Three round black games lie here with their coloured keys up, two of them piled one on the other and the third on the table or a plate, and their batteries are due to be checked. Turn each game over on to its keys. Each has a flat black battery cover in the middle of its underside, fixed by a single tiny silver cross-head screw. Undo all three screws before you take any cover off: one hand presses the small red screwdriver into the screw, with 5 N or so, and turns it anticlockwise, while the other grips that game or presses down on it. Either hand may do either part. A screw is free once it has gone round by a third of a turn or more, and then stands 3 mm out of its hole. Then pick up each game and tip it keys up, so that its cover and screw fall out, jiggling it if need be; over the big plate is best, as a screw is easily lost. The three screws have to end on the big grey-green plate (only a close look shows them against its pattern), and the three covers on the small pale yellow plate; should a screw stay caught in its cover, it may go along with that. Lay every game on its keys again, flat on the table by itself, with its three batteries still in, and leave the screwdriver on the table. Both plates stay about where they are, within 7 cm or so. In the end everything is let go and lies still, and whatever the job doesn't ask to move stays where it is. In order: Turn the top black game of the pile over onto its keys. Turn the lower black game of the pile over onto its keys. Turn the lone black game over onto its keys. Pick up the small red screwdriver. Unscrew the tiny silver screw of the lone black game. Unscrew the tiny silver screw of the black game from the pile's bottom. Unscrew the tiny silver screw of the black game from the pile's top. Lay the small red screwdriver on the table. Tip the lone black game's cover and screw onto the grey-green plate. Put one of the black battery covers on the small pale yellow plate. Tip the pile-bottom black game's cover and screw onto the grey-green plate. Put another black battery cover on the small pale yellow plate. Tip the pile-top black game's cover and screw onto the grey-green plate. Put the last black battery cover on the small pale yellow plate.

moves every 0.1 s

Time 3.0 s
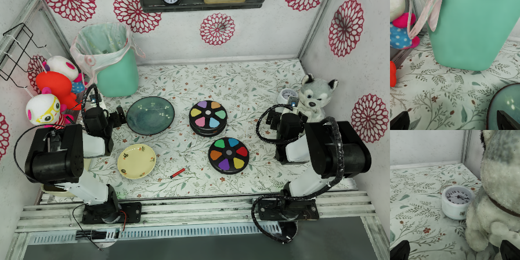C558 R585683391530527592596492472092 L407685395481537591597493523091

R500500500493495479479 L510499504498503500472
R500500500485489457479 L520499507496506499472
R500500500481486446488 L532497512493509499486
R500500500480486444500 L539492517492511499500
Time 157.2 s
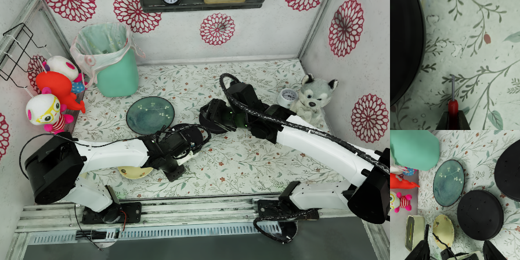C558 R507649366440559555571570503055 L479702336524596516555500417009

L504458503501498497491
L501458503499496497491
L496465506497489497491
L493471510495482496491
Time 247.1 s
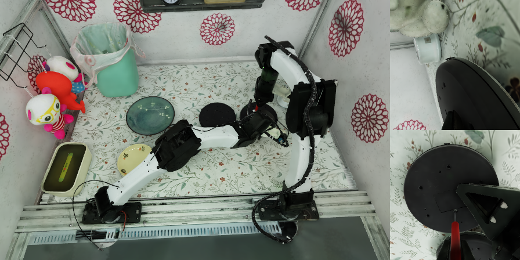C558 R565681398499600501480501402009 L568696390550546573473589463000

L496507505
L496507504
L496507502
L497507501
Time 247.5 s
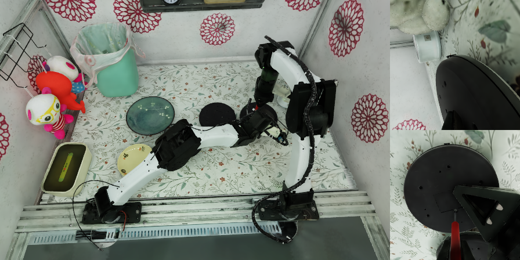C558 R565681398499600501480500402009 L568696391550546574473589463000

L497507500
L498507500
L498507500
L498507500
L498506500
L498506500
R501501500 L498506500
R502500499 L498506500
R501500499 L498506499
L498506499
R501501500 L498506499
R501504500499500500492 L498506499
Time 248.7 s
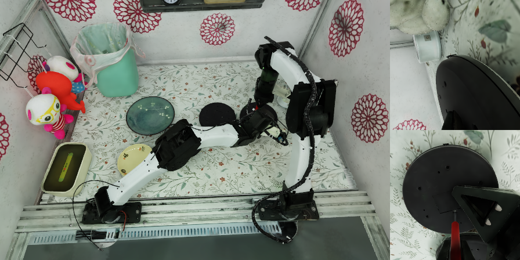C558 R565681397499600500480500402009 L568696391550546574473589463000

R501506500 L498506499
R501507501498500499492 L498505499
R501507501 L498505499
R501506501 L498505500
R501506501 L498505499
R501506501 L498505499
R501506501 L498505499
R501506501 L498505499
R501506501 L498505499
R501506501 L498505499
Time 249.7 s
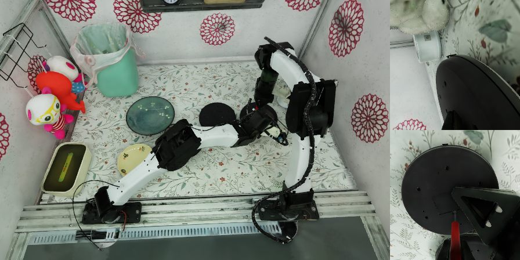C558 R565682397499600500480500402009 L568696391550546574473589463000

R501505501 L498505499
R501503500 L498504500
R501503500 L499504499
R501503500 L499504499
R501503500 L499504499
R501502500 L499504499
R501503500 L499504499
R501503500 L499504499
R501502500 L499504499
R501502500 L499504499
R501502500499477500492 L499504499
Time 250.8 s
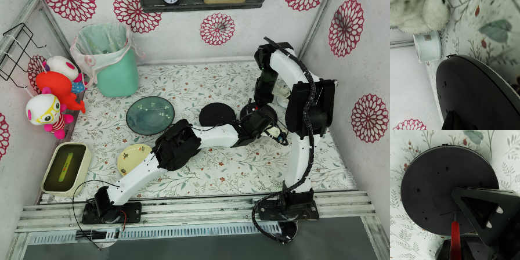C558 R565682398499600499481499402009 L568696391550545574473589464000

R501502500499454501492 L499504499
R501502500499435501492 L499504500
R501502499499426501492 L499504500
R501502498499421501492 L499504499
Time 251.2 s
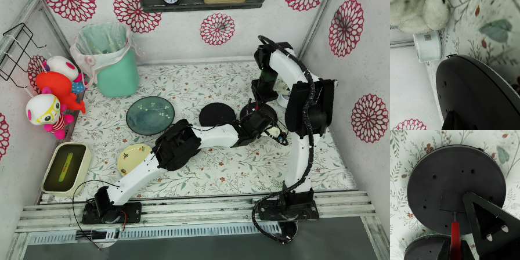C558 R563683400498600499535500406009 L568696391550545574473589464000

R501502497498418501492 L499504499
R501502495498416501492 L499504499
R502502494498416501492 L499504499
R502501494497415500492 L499504499
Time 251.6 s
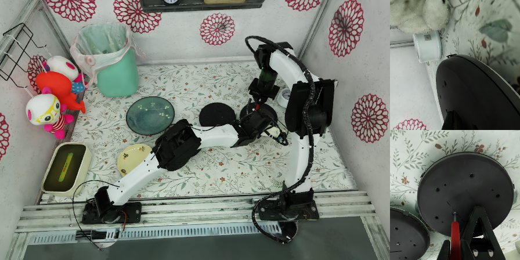C558 R560682401496600499591503458009 L568696391550545574473589464000

R503502493497415499492 L499504499
R504502492497415499492 L499504499
R505502492497415498492 L499504499
R506503492498415498492 L499504499
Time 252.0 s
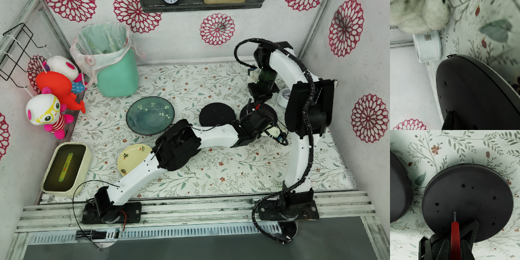C558 R556682398495600497593506536009 L568696391550545574473589464000

R508503492498415497492 L499504499
R509504492498415497492 L499504499
R510504493499415497492 L499504499
R511504493499416497492 L499504499
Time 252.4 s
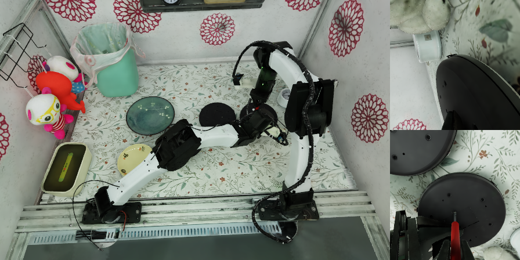C558 R556682394495600495539507592009 L568696391550545574473589464000

R511504494500416496492 L499504499
R512504495500416496492 L499504499
R512505496500416496492 L499504499
R506505496500438496492 L499504499
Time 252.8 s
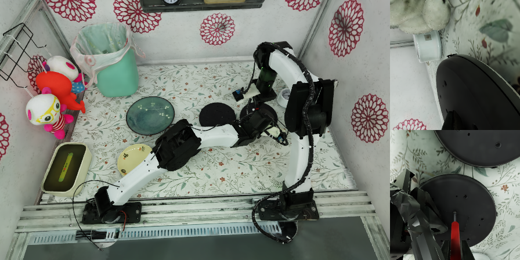C558 R558682391498600494464505593009 L568696391550545574473589464000

R498504496500461496492 L499504499
R499499498500480496492 L499504499
R500495499500489496492 L499504499
R502488499500494498492 L499504499
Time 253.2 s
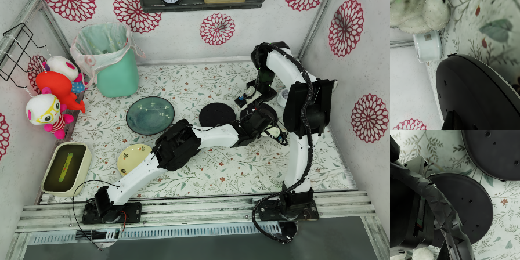C558 R559682391502600494444506583009 L568696391550545574473589464000

R501482499500496499492 L499504499
R501476499501497499492 L499504499
R500471498501497500492 L499504499
R498477494 L499504499
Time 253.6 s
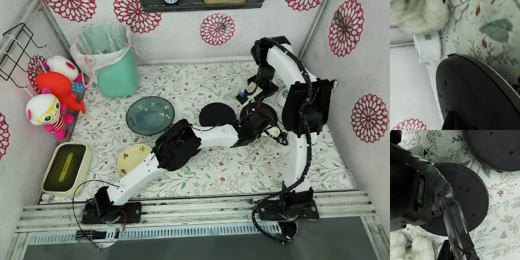C558 R560678393505600496443506582009 L568696391550545574473589464000

R496484491498498502492 L499504499
R496491489497498503492 L499504499
R495492491498498503492 L499504499
R494492493499498504492 L499504499
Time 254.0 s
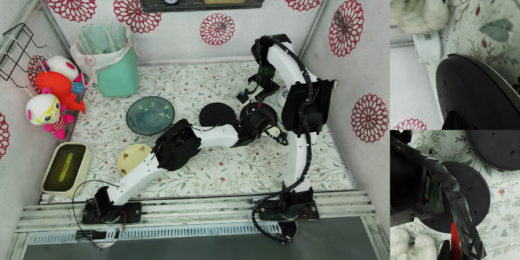C558 R560676392507600495442508581009 L568696391550545574473589464000

R494492493499498504492 L499504499
R494492494500499504492 L499504499
R495492496500499503492 L499504499
R496492498501499503492 L499504499
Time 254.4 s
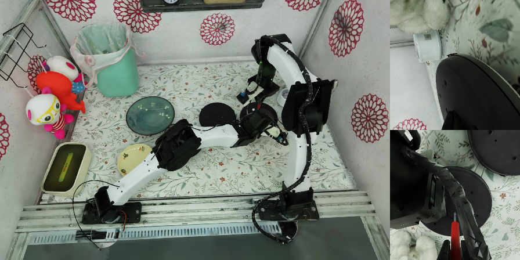C558 R560676391505600493441509581009 L568696391550545574473589464000

R497492499 L499504499
R498494500 L499504499
R499495500 L499504499
R500495500 L499504499
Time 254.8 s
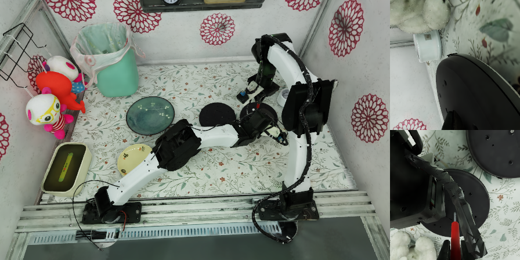C558 R559675391503600493441507580009 L568696391550545574473589464000

R500497500 L499504499
L499504499
L499504499
R501502501 L499504499
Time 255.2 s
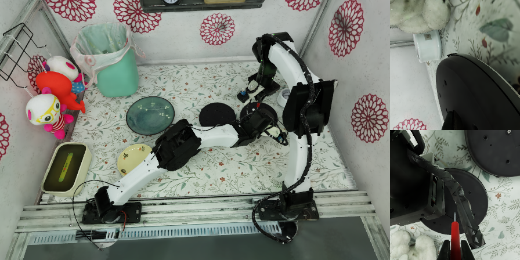C558 R559674391503600494441506580009 L568696391550545574473589464000

R501502501 L499504499
R500502501 L499504499
R500502501 L499504499
R500502501 L499504499
R500502501 L499504499
R500502501 L499504499
R501502501 L499504499
R501502501 L499504499
R500502501500524499492 L501498500500501498500
R500502501500548498492 L504492501501501496500
R500502500500558498492 L506487502503501493500
R501502501500557498492 L507483503503501492500
